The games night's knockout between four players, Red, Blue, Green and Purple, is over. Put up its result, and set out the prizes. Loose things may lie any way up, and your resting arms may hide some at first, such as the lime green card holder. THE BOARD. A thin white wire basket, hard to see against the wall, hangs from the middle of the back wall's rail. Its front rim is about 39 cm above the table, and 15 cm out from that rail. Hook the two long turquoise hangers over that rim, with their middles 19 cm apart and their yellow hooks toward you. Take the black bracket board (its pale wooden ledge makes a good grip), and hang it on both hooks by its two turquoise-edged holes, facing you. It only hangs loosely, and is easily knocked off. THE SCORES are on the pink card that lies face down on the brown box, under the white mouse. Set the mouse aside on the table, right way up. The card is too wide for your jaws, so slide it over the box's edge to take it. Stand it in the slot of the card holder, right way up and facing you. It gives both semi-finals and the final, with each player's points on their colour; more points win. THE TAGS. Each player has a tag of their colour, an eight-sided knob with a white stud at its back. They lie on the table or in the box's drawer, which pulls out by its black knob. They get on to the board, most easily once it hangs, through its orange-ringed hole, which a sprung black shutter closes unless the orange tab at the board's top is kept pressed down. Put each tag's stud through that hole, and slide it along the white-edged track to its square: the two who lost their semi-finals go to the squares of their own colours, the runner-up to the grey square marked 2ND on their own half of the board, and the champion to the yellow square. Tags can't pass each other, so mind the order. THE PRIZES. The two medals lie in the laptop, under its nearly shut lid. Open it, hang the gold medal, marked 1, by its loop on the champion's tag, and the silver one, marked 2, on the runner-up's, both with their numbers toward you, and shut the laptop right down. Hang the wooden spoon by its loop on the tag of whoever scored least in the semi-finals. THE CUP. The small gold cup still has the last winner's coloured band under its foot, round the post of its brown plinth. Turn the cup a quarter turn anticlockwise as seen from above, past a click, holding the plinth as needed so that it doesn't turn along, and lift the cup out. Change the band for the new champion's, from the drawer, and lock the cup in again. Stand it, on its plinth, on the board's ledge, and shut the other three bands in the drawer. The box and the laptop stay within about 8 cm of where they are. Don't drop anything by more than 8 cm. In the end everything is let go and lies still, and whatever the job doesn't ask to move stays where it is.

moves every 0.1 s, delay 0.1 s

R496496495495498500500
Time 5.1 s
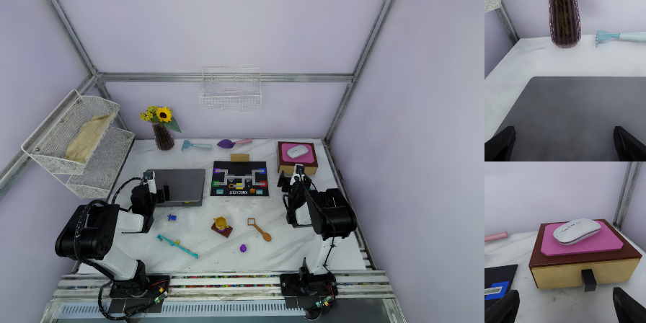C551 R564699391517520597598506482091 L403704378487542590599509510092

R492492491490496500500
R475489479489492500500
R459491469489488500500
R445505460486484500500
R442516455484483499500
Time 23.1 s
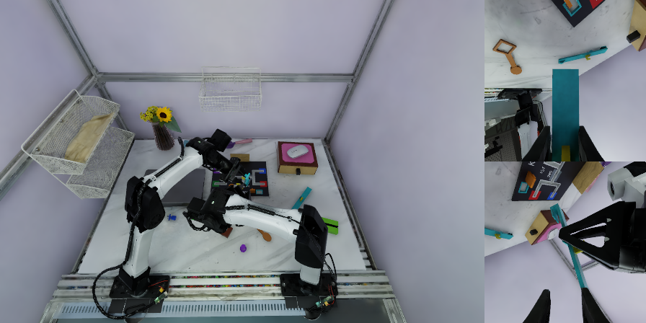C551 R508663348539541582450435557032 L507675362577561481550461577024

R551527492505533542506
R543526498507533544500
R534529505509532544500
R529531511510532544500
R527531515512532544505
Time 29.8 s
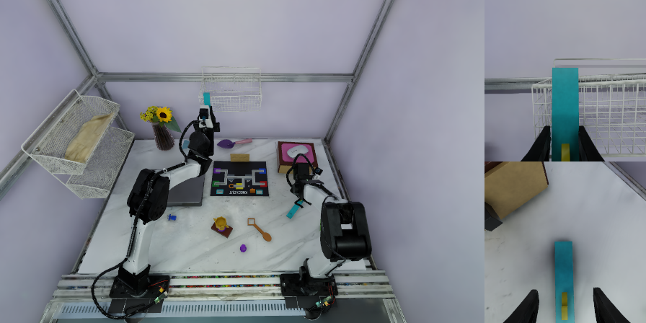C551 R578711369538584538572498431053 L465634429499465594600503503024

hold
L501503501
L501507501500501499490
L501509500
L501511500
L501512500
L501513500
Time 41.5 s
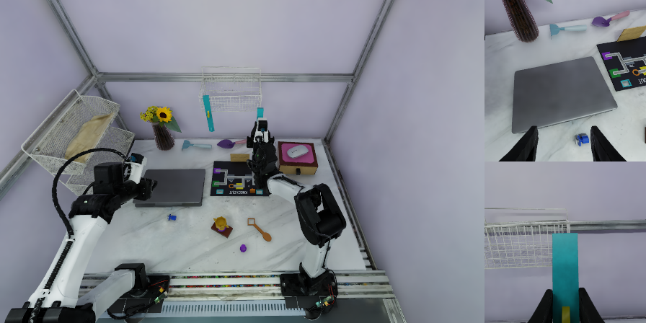C551 R519637415505473596600505496024 L416664355515570570598500479048

R488467524517498500490
R496469519513499501490
R501476508509499501490
R504482502506499501490
R503492499504499500490
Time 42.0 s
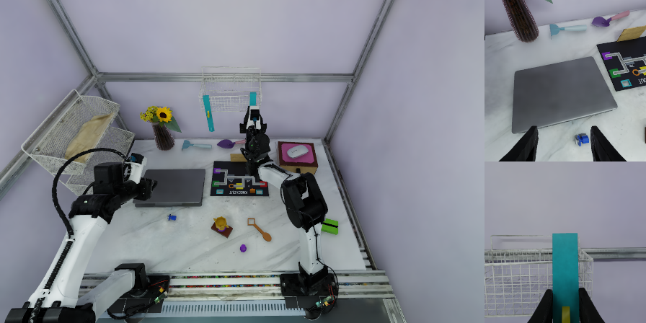C551 R515628423504460592600506498024 L416664355515570570598500479048

R501495499503499500490
R501495499503499500490
R501495499503499500490
R501496499
R501497500
hold
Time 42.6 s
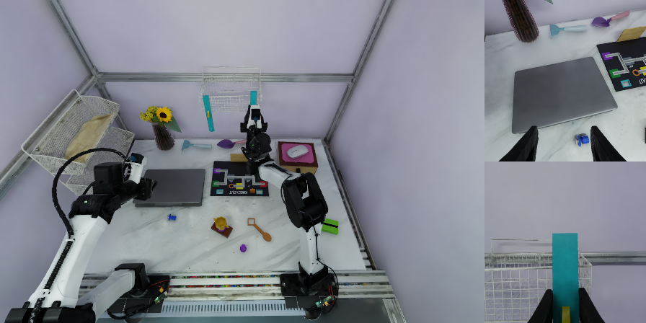C551 R516627422503458591600505499024 L416663355515570570598500479048

hold
hold
hold
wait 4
R500500507
R500499515
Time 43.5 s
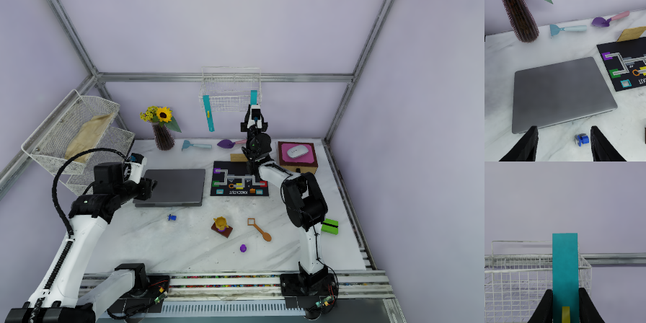C551 R515626423503457590600506499024 L416663355515570570598500479048

R500500521
R500503522497500500490
R499506517496499499490
R497508514496499499490
R497510512496499500490
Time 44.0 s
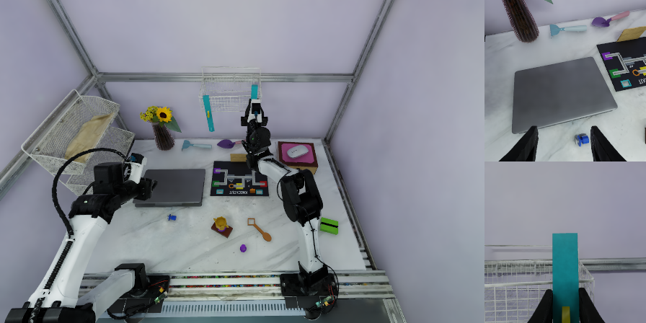C551 R516625429504456590600505498024 L416663355515570570598500479048

R497509510496499500490
R498512508496499500490
R499513505497499500490
R500512504
R500513503
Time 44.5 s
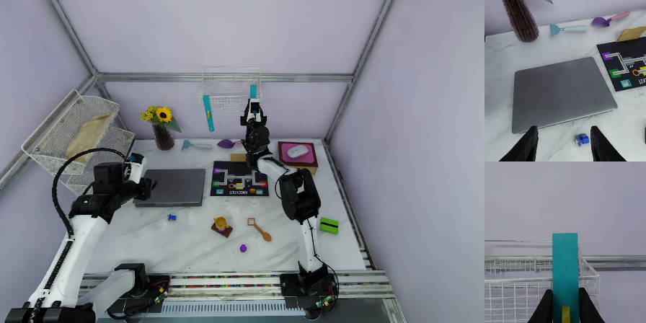C551 R515627431504458591600504498024 L416663355515570570598500479048

R500513502
R500513501
R500512501
R500511501
R500511501
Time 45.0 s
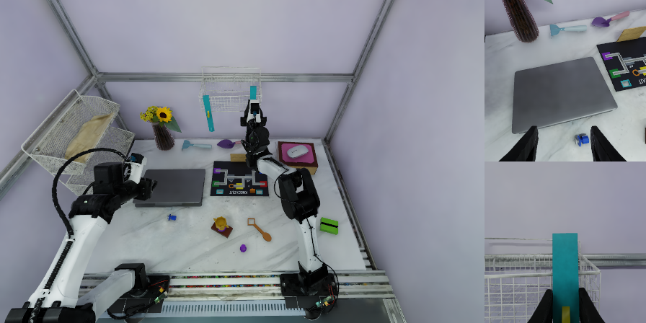C551 R515628432504458590600504498024 L416663355515570570598500479048

R500511501
R500512501
R500511501
R500508501
R500504501
hold
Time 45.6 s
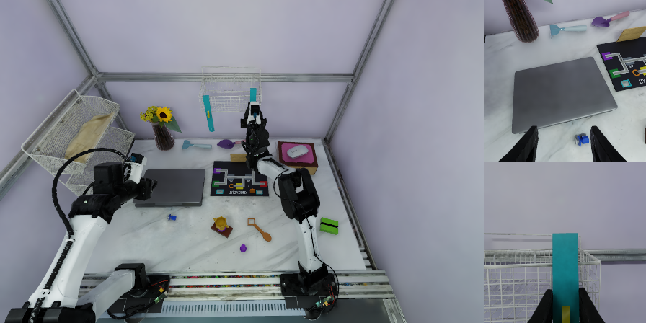C551 R515630432503459591600505499024 L416663355515570570598500479048

hold
R500504500
R500508500
R500511500
R500511500
R500508499500499500490
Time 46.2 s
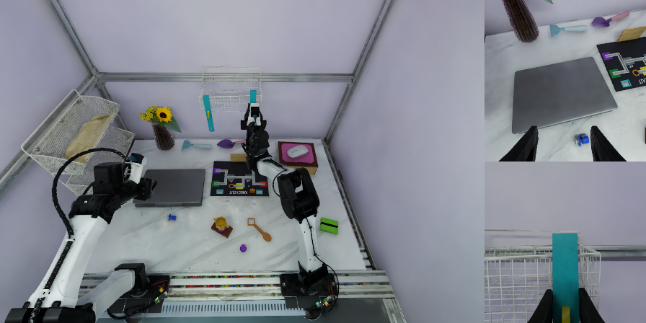C551 R515634432503460592600505499024 L416663355515570570598500479048

R500506498
R500506498
R500506499
R500504499
R500502499
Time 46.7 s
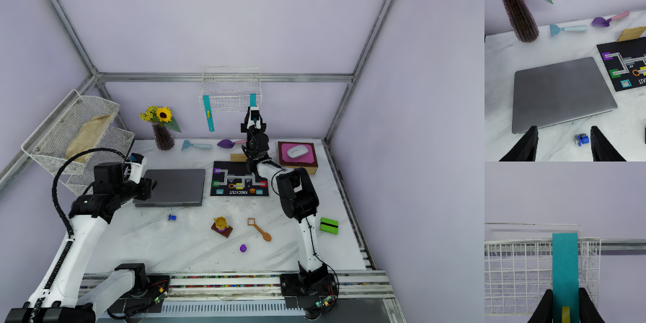C551 R516637432502460592600505500024 L416663355515570570598500479048

hold
hold
hold
R500501500500500500525
R499501500500500500525
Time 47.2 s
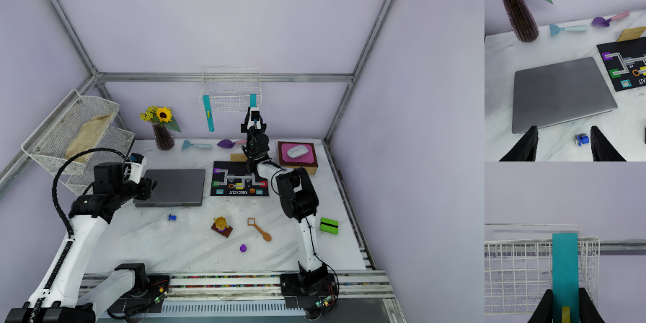C551 R516637432502459591600505500026 L416663355515570570598500479048

R499501500500500500522
R499502501
hold
hold
hold
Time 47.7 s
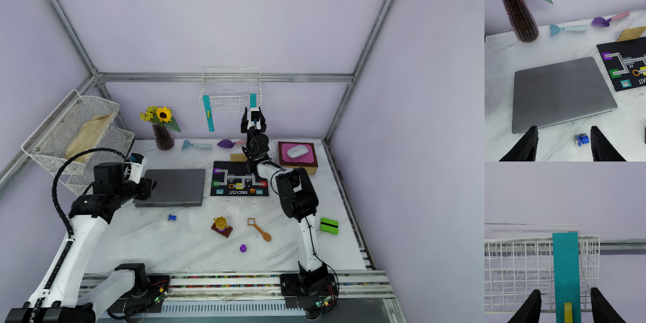C551 R516637432502459591600505500048 L416663355515570570598500479048

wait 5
R496512489495501493500
R491526479490501485500
R492538470481499472500
R491528462478497464500
R493519466478493460500
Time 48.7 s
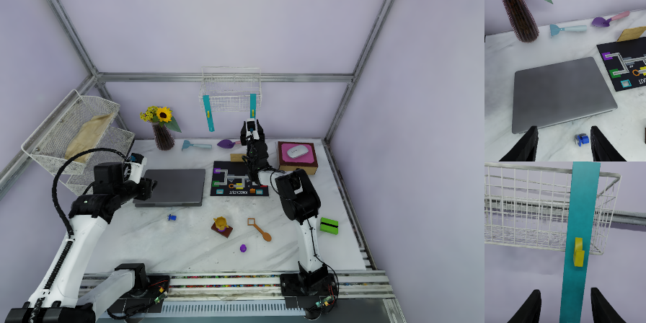C551 R514657426495481598598483502048 L416663355515570570598500479048

R494522474478490458500
R493540482474486456500
R493561485470484453500
R496568485467481453500
R498562484468478456500
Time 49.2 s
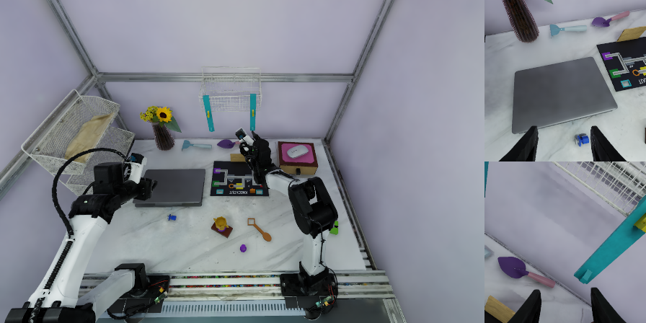C551 R511672419479522595575442530048 L416663355515570570598500479048

R497549483469474460500
R497548483469471463500
R497560480465468466500
R499572475460467468500
R496562490465471475500
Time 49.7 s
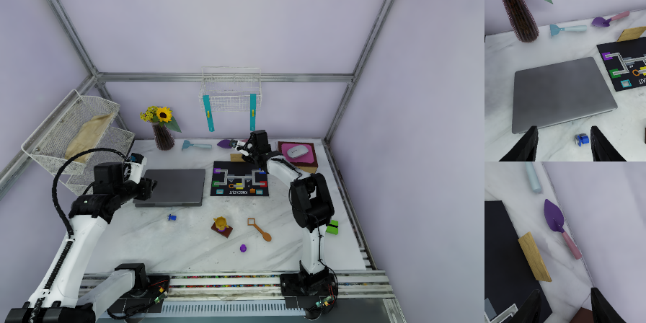C551 R508686419471560575537435566048 L416663355515570570598500479048

R492544507473475482500
R488524516485482490500
R487512517492488495500
R493507502494492497500
R496502496496494499500
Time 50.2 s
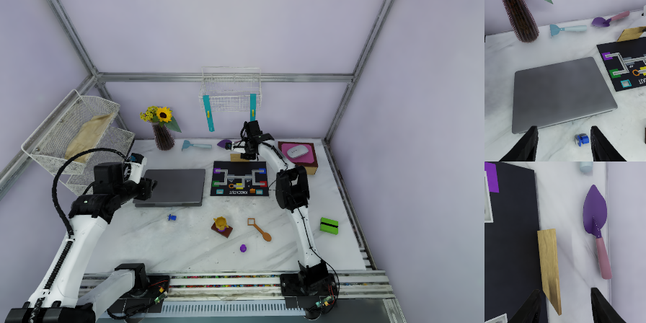C551 R503701429469579553509447584048 L416663355515570570598500479048

R499501490496496499500
R499499492497497500500
R499498494498497500500
R499497495498497500500
R499496496
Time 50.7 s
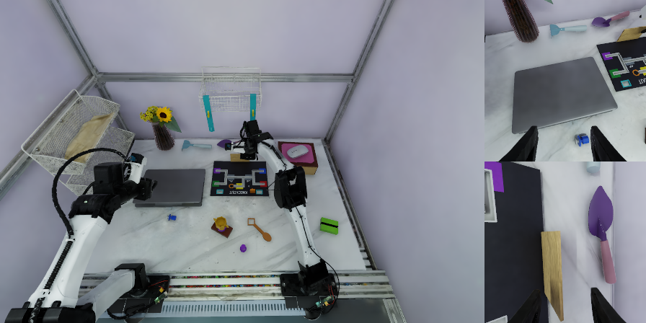C551 R503702427469581549506450587048 L416663355515570570598500479048

R499495499
R499497500
hold
hold
hold
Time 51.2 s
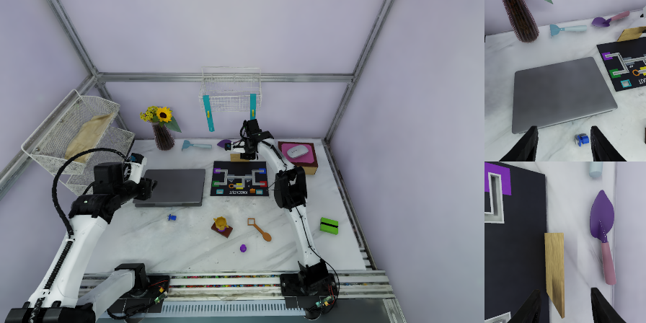C551 R502701426468581548505451587048 L416663355515570570598500479048

R497512505500501500494
R494524510500501500494
R492532511501501500492
R492536509501501500495
R494530506500501500493
R495526503500502500495
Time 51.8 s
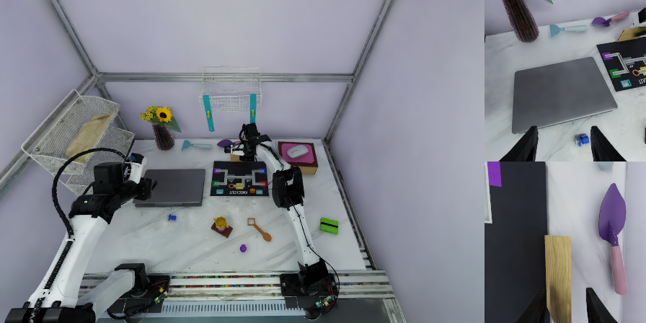C551 R501709429468582548505451587037 L416663355515570570598500479048

R498520497497504500492
R504519491492506500494
R509518486489508499494
R511517482487508499500
R512516480486509499500
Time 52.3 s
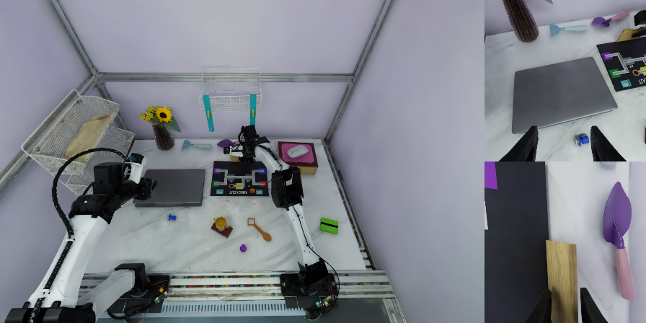C551 R501712429468582547508453588026 L416663355515570570598500479048

R513514479486509499500
R516513476484510500495
R517513472482510499495
R517512470481510500494
R515509469481509500500
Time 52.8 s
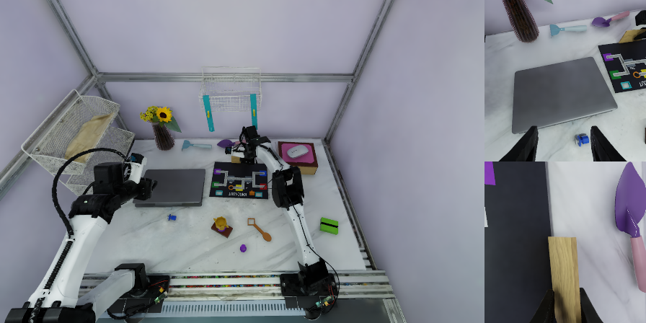C551 R504715425471587540517463591020 L416663355515570570598500479048

R513506469482509501495
R511503470483509502500
R510500472484508502500
R509498474486508502500
R508496476487507502500
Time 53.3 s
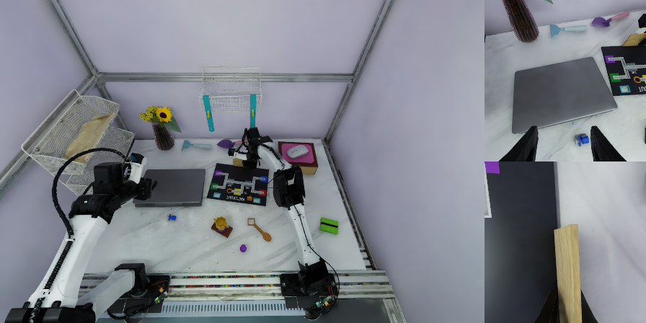C551 R508718418473592528525478594016 L416663355515570570598500479048

R506494478489506502495
R505493479490506502495
R504492479490506502500
R504491480491505502500
R503490483493504502500
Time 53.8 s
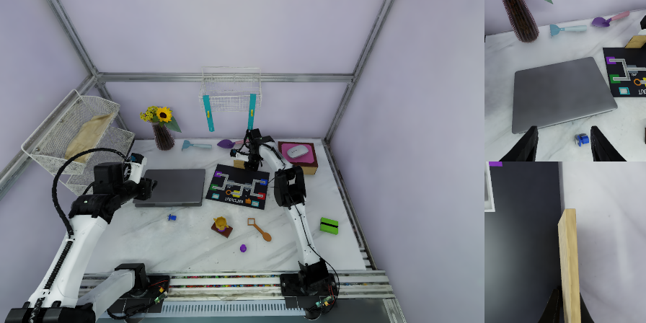C551 R510720414473594521530487594011 L416663355515570570598500479048

R502489486495503502500
R502488488496502501500
R501487490497502501500
R501487490497501501500
R501488492
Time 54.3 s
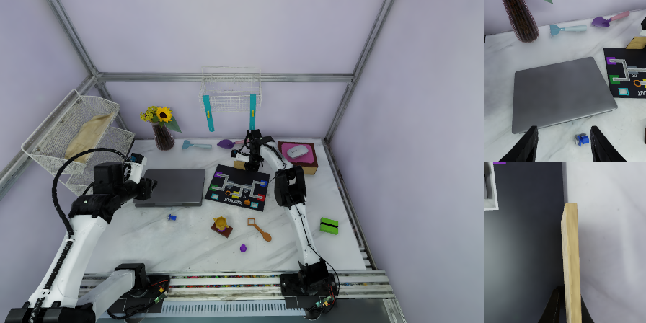C551 R510720412472594518532491594011 L416663355515570570598500479048

R500490496
R500494499
hold
R500502501
R500502501
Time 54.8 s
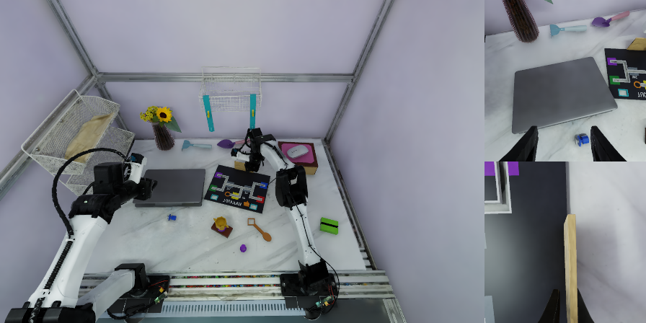C551 R510717410471594517532493594011 L416663355515570570598500479048

R500502501
R500502501
R500502501
R500502501
R500502501
R500502501
R500502501
R500502501
R500502501
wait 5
R500501501500501500489
R500501501500501500489
hold
hold
hold
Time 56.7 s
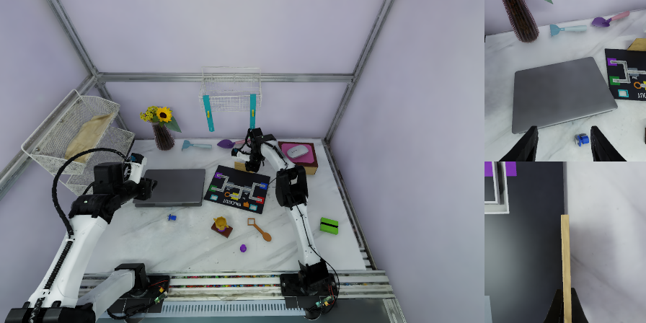C551 R510717410471594517533493594005 L416663355515570570598500479048

hold
hold
R501502500
R501502500
R501502501
hold
R501502501
R501501501
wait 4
R502495497500499498496
R503489492499498498496
R509478489500496497496
R514467486501494496496
R522453483503492495496
R527442482506490494496
R529433484509493497497
R527425487510497502497
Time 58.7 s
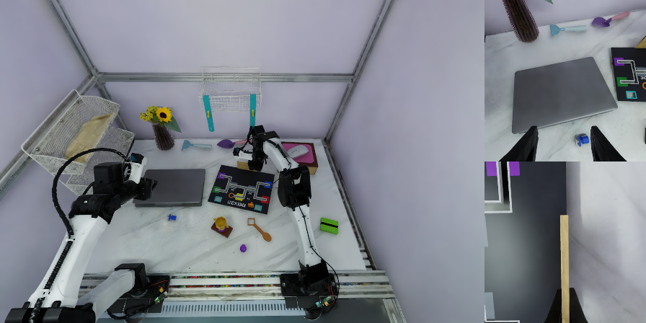C551 R517707407477596519528488595004 L416663355515570570598500479048

R518419487512506510497
R509416487513513516497
R496425481512520523497
R484431481511524529497
R475444484510527533497
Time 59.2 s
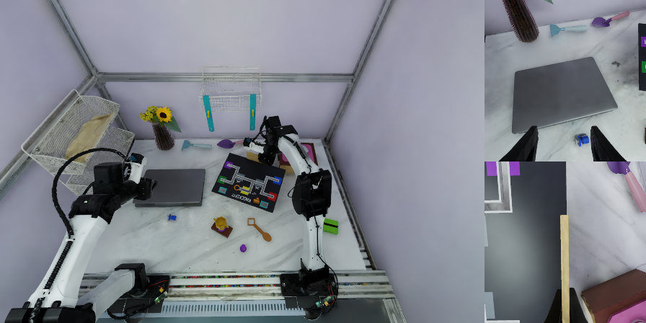C551 R525686400473590534546481587004 L416663355515570570598500479048

R469451490510528535497
R464457495510528537497
R460458497511528538497
R460457500512528540497
R462454503514529540497
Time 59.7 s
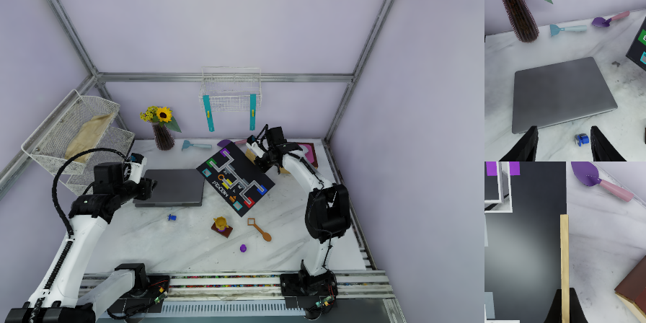C551 R518684392464579549579498561004 L416663355515570570598500479048

R466453507515530540497
R468452510516530540497
R470452511516530541497
R472451512517530542497
R474450513518530542497
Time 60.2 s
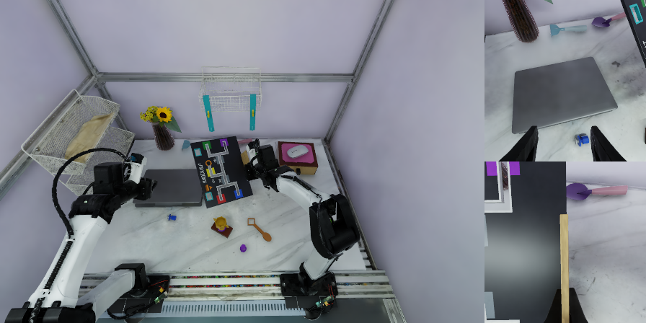C551 R507688388462565566593525528004 L416663355515570570598500479048

R475449513519531543497
R477448514520531543497
R478451515520531543497
R481459516519531543497
R485468516517531542497
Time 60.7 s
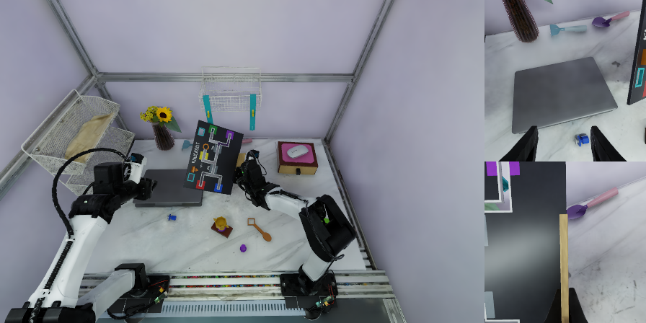C551 R497687388470545584584555501004 L416663355515570570598500479048

R488473515516530541497
R490473515516530541497
R491472516518531541497
R491470517519531541497
R491466520520531541497
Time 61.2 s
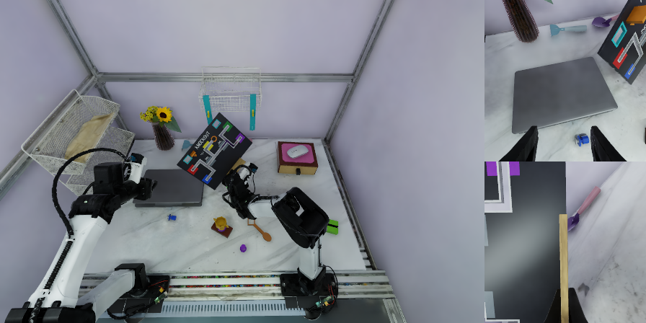C551 R491696390490533594560577479004 L416663355515570570598500479048

R493464521521531541497
R497467524521531539497
R500474524521531537497
R501480528519528533497
R501484531518525529497
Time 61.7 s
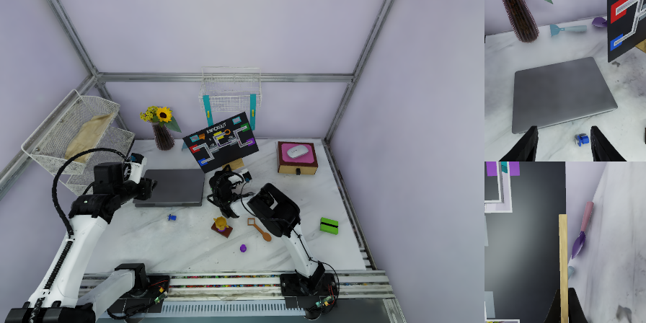C551 R487697399516516597521596480004 L416663355515570570598500479048

R502485531515519523497
R505485530513515518497
R508484520510510513497
R507482512508507509497
R504482505506504507497
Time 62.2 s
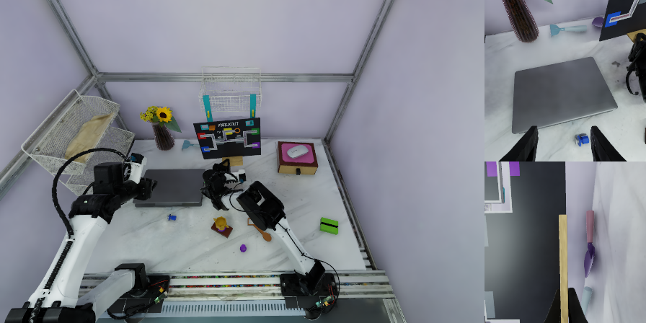C551 R487698409531510595503599488004 L416663355515570570598500479048

R500481503506502506497
R498482504505501505497
R497482504505500505497
R498484503505500504497
R499490501503500502497
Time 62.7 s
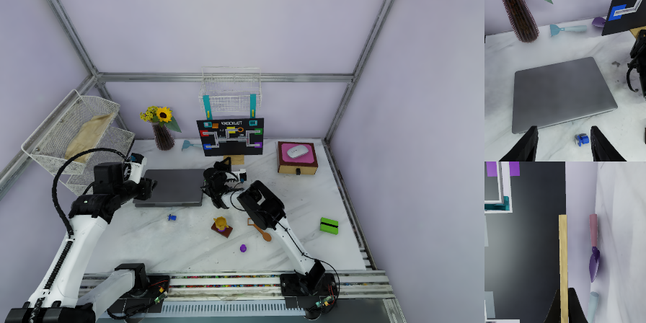C551 R487696409532509594499600491004 L416663355515570570598500479048

R499494500
R499497500
R499498501
hold
hold
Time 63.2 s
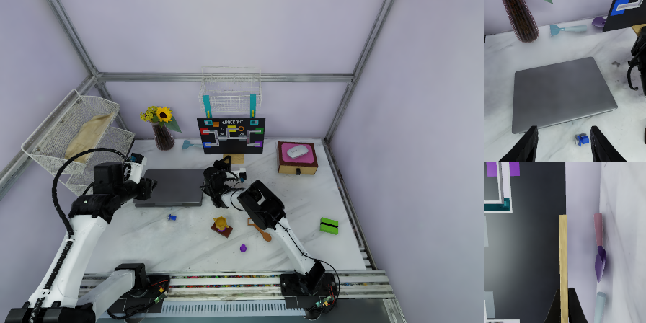C551 R487694410532507594498600493004 L416663355515570570598500479048

hold
hold
hold
R499499504
R499499508
R499499511
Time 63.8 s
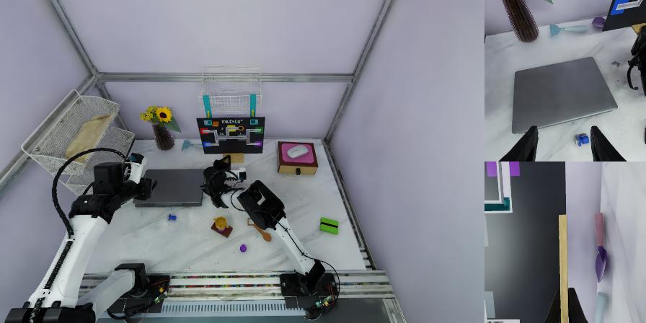C551 R486692410532506594497600494004 L416663355515570570598500479048

R499504512
R501510509498499498497
R501514509497499497497
R500513509497498496497
R498511509497498497497
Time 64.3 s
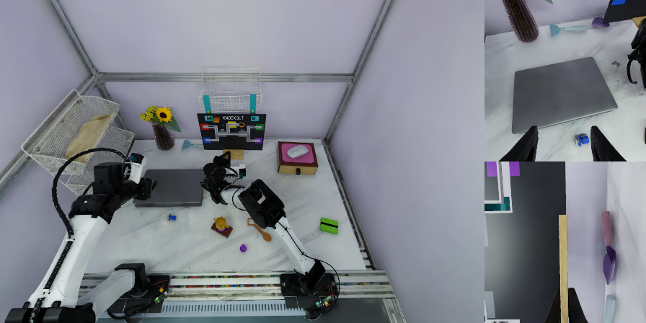C551 R487690413533506594496600496004 L416663355515570570598500479048

R498509510498498497497
R499508510498499498497
R499509510498499498497
R500510507497499497497
R500511505497499497497
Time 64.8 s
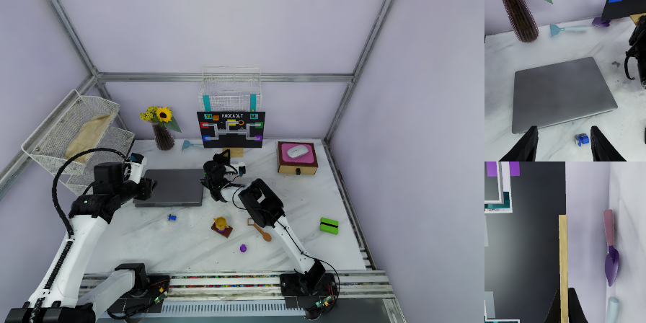C551 R486690416532505594496600496004 L416663355515570570598500479048

R499511503497498497497
R499511502498498498497
R499510502
R500510502
R500509502
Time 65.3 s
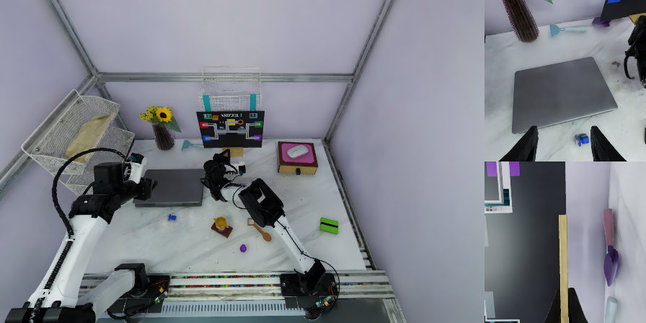C551 R486691417532506595497600495004 L416663355515570570598500479048

R501507501
R501504500
hold
hold
hold
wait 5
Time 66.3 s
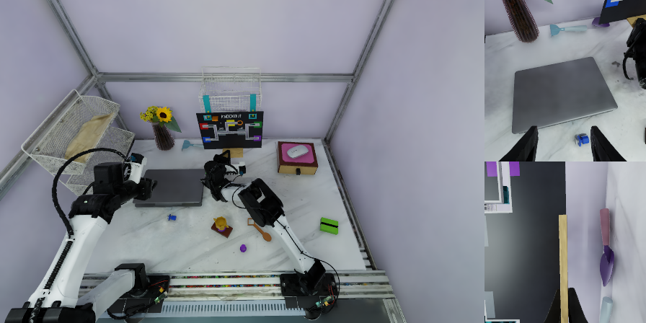C551 R486693417531507595499600493004 L416663355515570570598500479048

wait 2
R500498502
R500498504
R500498506500501500497
R501498507
R500499508
R499500508
